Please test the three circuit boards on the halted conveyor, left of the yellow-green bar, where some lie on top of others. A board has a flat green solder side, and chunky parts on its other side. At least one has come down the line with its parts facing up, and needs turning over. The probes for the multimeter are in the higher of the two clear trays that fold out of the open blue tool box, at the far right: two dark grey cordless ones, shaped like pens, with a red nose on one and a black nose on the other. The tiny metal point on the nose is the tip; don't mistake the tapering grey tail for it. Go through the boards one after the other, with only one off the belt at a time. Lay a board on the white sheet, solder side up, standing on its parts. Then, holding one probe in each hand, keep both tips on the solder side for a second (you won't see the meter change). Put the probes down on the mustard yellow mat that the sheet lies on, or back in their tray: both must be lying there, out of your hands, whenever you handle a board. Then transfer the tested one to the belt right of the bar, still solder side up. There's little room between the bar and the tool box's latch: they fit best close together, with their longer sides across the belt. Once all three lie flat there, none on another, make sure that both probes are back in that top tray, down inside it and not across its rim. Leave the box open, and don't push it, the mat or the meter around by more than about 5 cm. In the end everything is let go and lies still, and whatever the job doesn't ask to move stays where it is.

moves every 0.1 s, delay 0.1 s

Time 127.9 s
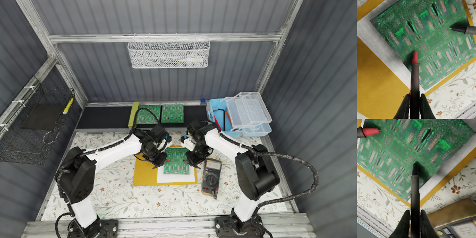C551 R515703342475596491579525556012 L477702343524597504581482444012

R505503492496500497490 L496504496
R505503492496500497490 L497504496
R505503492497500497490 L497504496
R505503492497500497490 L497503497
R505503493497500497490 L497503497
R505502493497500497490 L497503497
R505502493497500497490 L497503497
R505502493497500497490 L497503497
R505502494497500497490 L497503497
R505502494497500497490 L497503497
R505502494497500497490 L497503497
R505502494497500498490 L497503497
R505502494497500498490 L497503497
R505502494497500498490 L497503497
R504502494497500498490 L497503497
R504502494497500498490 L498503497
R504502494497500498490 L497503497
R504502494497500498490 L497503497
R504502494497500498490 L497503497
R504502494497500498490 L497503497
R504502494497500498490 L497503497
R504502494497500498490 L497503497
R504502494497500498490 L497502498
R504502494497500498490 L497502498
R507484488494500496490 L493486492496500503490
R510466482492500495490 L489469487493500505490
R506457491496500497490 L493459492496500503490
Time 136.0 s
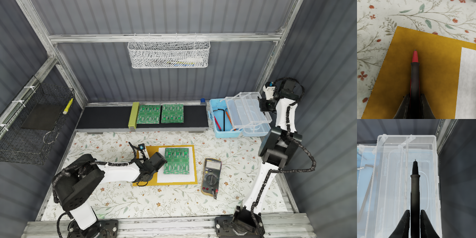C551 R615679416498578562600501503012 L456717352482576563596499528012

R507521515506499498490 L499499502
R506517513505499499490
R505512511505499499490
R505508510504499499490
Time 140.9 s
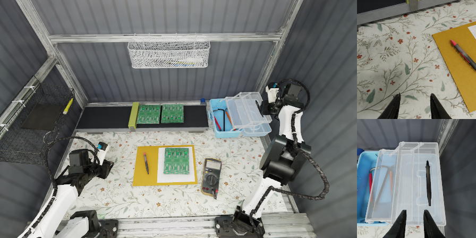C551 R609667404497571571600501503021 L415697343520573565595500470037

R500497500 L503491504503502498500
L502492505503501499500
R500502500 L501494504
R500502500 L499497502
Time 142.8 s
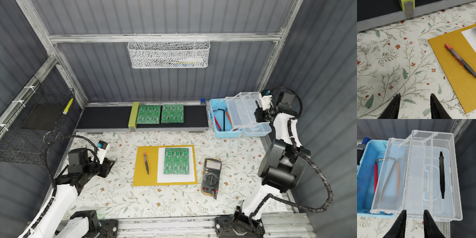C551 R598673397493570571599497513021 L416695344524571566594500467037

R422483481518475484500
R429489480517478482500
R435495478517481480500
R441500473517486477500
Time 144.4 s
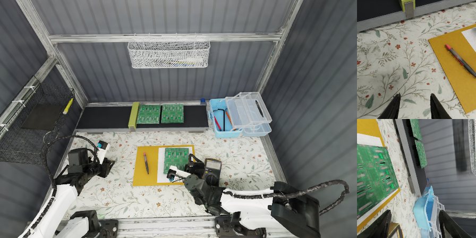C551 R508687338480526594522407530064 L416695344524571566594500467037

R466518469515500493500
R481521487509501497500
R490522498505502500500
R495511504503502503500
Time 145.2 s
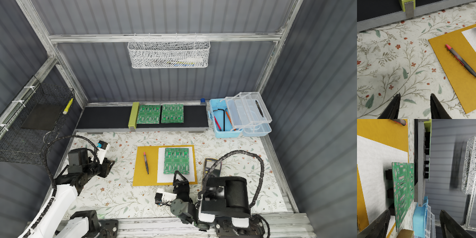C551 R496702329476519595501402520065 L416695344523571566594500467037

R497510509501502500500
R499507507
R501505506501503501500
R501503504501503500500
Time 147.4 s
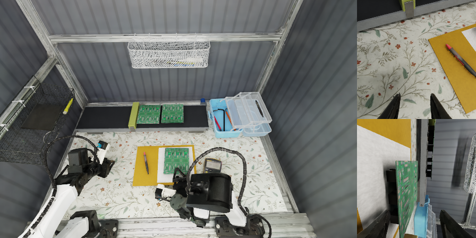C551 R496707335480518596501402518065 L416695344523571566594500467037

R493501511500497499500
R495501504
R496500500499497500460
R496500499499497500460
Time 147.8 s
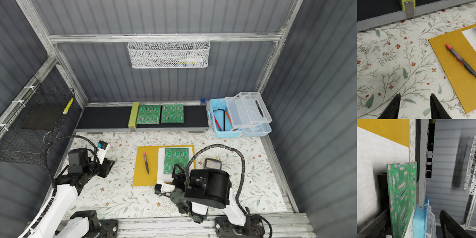C551 R495707339481518597500402518056 L416695344523571566594500467037

R496500499499498500460
R496500499499498500474
R496499499499498501485
R496499499
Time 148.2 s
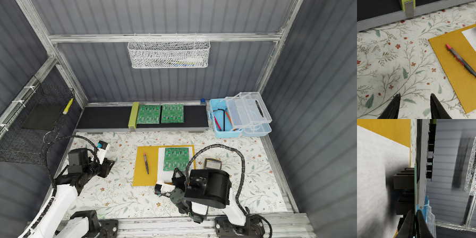C551 R495707339481518596499402518002 L416695344523571566594500467037

R496498499
R496498499
R499484501502497497498
R501470502504496493498
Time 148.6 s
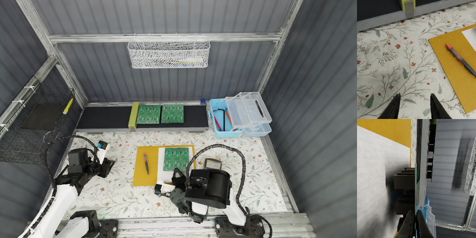C551 R495707339480519596498402519002 L416695344523571566594500467037

R502446505507494493498
R504431508510493494498
R510431521511491497498
R515440531510490498498
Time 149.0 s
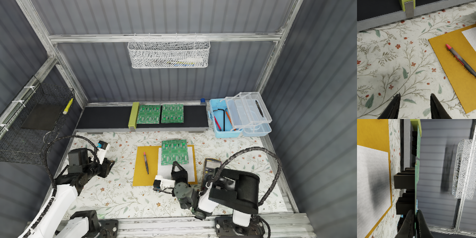C551 R494688341474511596499401511002 L416695344523571566594500467037

R526466547508491497498
R531484555505490498498
R535496561504491498498
R536496562504492499498
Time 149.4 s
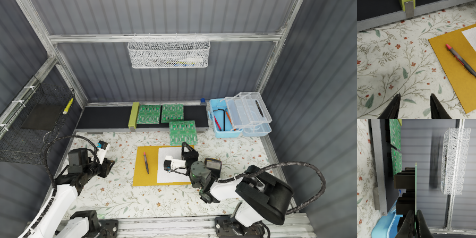C551 R508675359474504596500400505002 L416695344523571566594500467037

R529497568504494500498
R523492575506496502498
R511497578506497503498
R505506576505498502498
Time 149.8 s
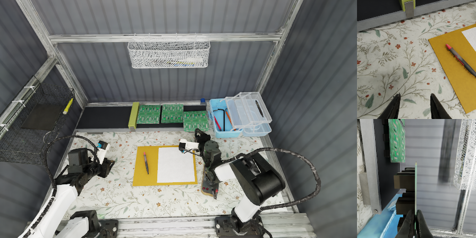C551 R523681383477510597498400510002 L416695344523571566594500467037

R499510564504498501498
R498510554503499501498
R500503540504500502498
R503499532505502502498
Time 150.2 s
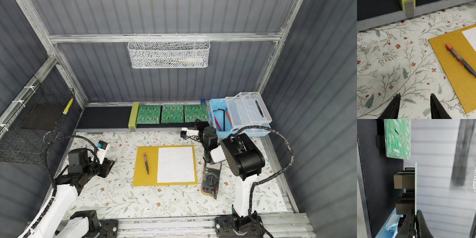C551 R524690403477514596498401514002 L416695344523571566594500467037

R503494519505501502498
R502490511506501502498
R501487507506501502498
R501485506507501503498
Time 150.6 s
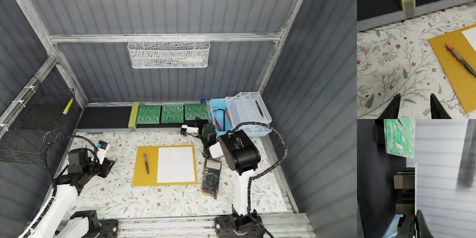C551 R525693408478515596498401515002 L416695344523571566594500467037

R501486506507501503498
R501485506507501503498
R501485506507501502498
R501485505507501502498
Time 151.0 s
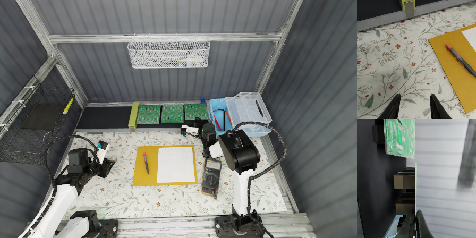C551 R525693409478515596499401515002 L416695344523571566594500467037

R501486503506500502498
R501491501504500501498
R501496500
hold
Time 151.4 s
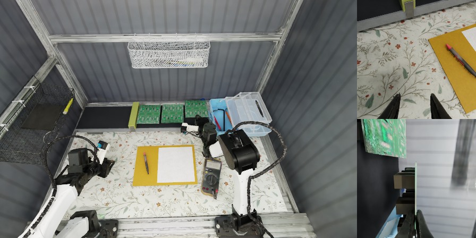C551 R525689410478509597500400510002 L416695344523571566594500467037

hold
R499502499
R499502499
R500502500
R499502499
R499502500
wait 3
R500505500501500500498
R499507500503500501498
R499513500
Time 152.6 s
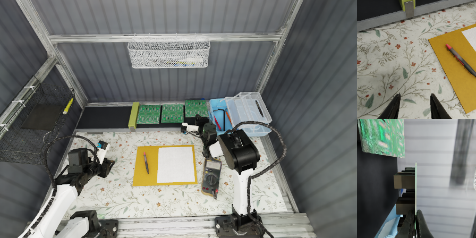C551 R525690410478509597500400509002 L416695344523571566594500467037

R499515500502500500498
R500511500
R500507499
R500504499502500500498
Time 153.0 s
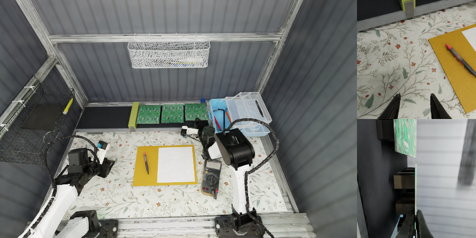C551 R525697410478510597500401510002 L416695344523571566594500467037

R499504499
R499503499500500500540
R499502499500500500540
R500503500499500500526
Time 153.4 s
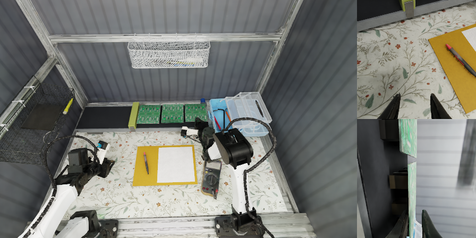C551 R525697410478508597501400508028 L416695344523571566594500467037

R500505499
R500508499
R500510498497499499500
R500510498497500499500
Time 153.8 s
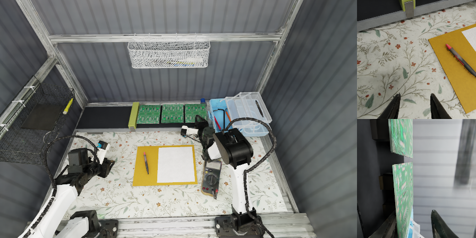C551 R525696410478506597501400506041 L416695344523571566594500467037

R500509498497500499500
R500509498497500499500
R501509498497500499500
R500509498497500499500
R500509498497500499500
R500508498
R501506499
R501503499
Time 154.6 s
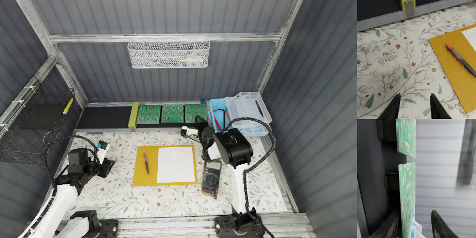C551 R525697410478508597501400508041 L416695344523571566594500467037

R501502499
hold
hold
hold
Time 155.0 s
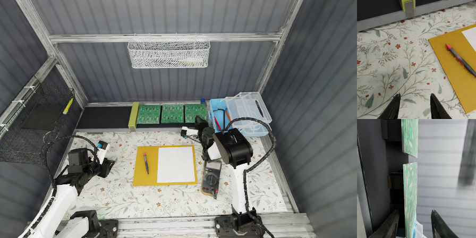C551 R525698410478509597500400509041 L416695344523571566594500467037

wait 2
R505502481499500500500
R510505463498500499500
R517492455494504500500
R522478459490509501500
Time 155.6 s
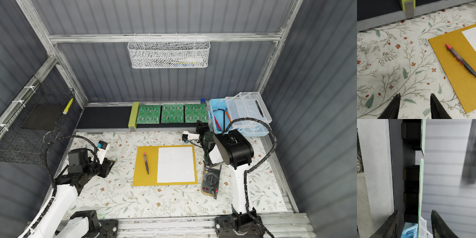C551 R527702402478513597499401513041 L416695344523571566594500467037

R506469463486518511500
R488466464485525521500
R464485456482527528500
R459507449478528531500
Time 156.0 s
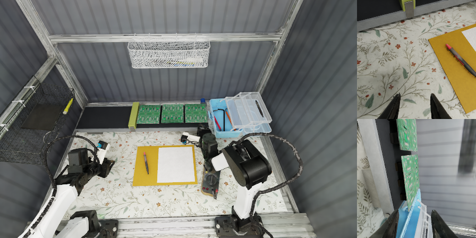C551 R524691389487522597512404523041 L416695344523571566594500467037

R458516448477529532500
R459511450478530532500
R457502451480530535500
R456498450481530536500
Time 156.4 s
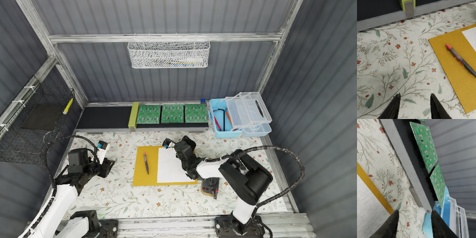C551 R503695372494543590544420541041 L416695344523571566594500467037

R454499448480529538500
R452504447478529537500
R448511447475527537500
R445513447474526538500
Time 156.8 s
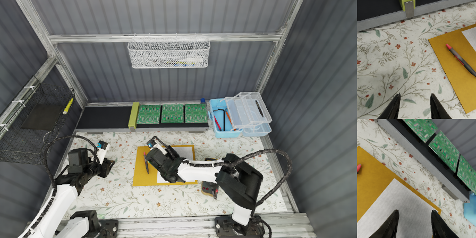C551 R481693356491558581578454542041 L416695344523571566594500467037

R441514455476522538500
R437515464478519537500
R451522492487512525500
R465527516495505514500
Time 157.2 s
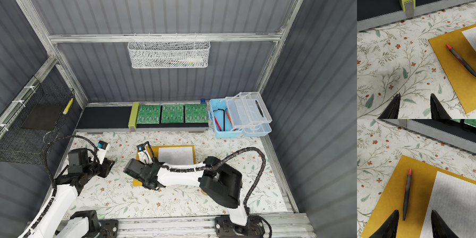C551 R460699343480569569594494533041 L416695344523571566594500467037

R482526527499502506500
R490519531501502503500
R492507523502502503500
R490501515503500503500
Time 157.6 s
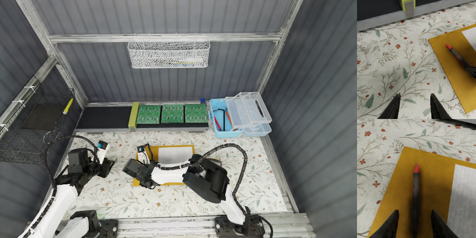C551 R457712349481572566596500528041 L416695344523571566594500467037

R490502509503500503500
R492507508503499502500
R494508506
R496508504501499500500
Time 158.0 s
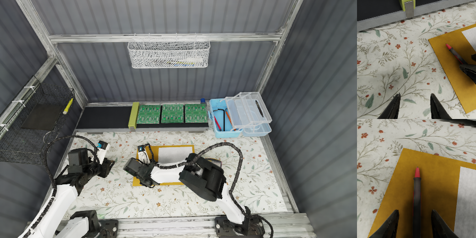C551 R455715351479571567596502528041 L416695344523571566594500467037

R500507503501500499500
R503506503501501498500
R503504503
R504502503
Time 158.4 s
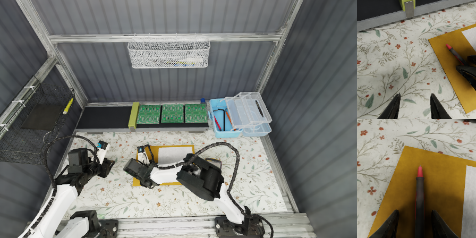C551 R454717351479571567596502528041 L416695344523571566594500467037

R503501503
R503501503
R503501503
R503501503
R503501503
R503500503
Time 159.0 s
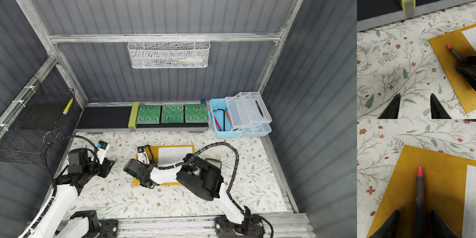C551 R454718351479571567596502528041 L416695344523571566594500467037

R503499503
R503498503
R502499502
hold
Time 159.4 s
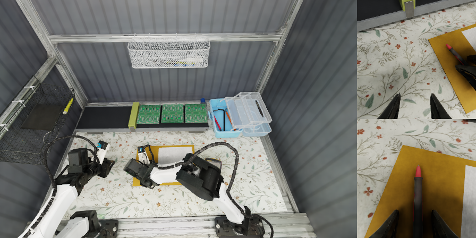C551 R455718351480571568596501527041 L416695344523571566594500467037

hold
hold
hold
R500500500499500500460
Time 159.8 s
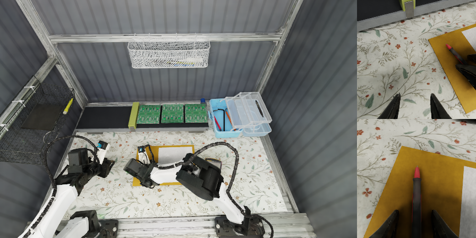C551 R455718352480570568596500527041 L416695344523571566594500467037

R500500500499500500460
R500500499499500500481
R499500499499500500489
R499500499499500500489
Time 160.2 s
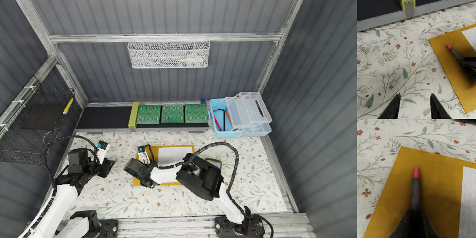C551 R455718352481570568596500527012 L416695344523571566594500467037

R499500499499500500489
R504485498498500496490
R510470497496499492490
R509445499496498493490
R506421503498497498490
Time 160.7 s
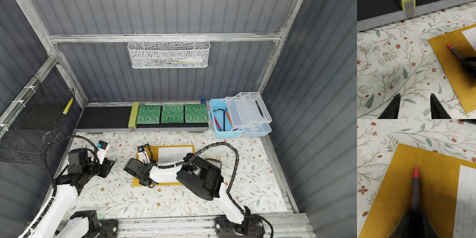C551 R457716351485573566596495527012 L416695344523571566594500467037

R519416511500497504490
R536426517502497507490
R558448519501498505490
R569467519
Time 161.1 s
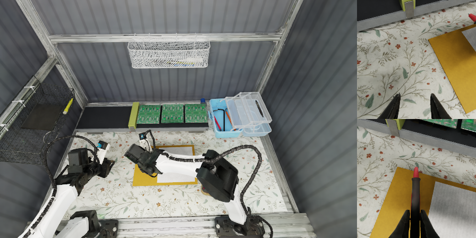C551 R464694356483572567596498527012 L416695344523571566594500467037

R568473518499497502490
R564470518500496504490
R562465518501496505490
R562465518502495505490
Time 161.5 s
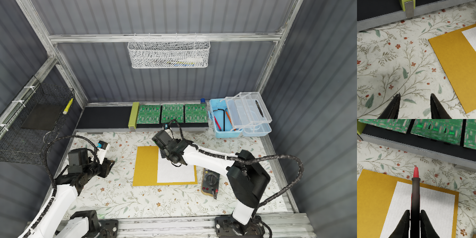C551 R491687363487574565597497523012 L416695344523571566594500467037

R562467517502494504490
R563471515500493502490
R563473515500493502490
R562473514500493502490
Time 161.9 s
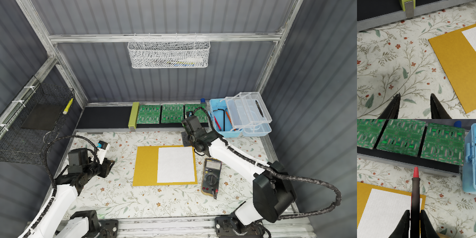C551 R516678372487573567598499520012 L416695344523571566594500467037

R561473515501493502490
R560470517503493503490
R560466522505493503490
R560462527507494503490
